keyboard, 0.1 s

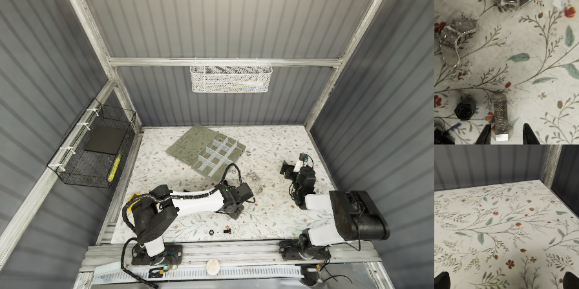R 396 762 499, 18 29 94, 98 1 -19, 94. L 75 821 288, 19 96 20, 77 -2 -64, 27. Camera 880, 0 77 63, 100 0 0

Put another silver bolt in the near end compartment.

L> s1 x1
